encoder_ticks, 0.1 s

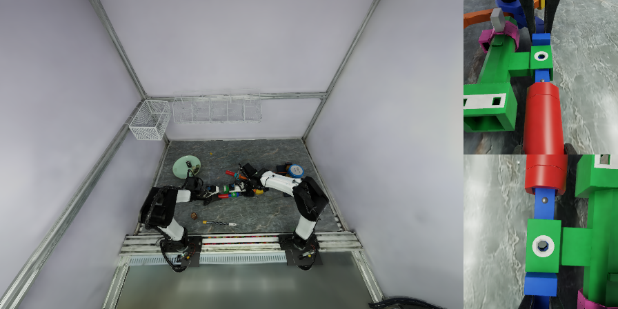R joints 40 104 67 -37 -21 -54, 252 -12 49, -3 45 -90, 99 11 2, 12. L joints -8 94 29 3 60 63, 240 120 39, 9 -90 -43, -100 -8 -3, 24. Camera -108 38 889, 62 0 -78, -2 -100 -1
2503,3229,2810,1622,1809,1432,12,1958,3121,2373,2081,2735,2762,24

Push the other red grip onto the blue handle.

2510,3229,2816,1643,1786,1434,0,1941,3121,2351,2161,2745,2699,0
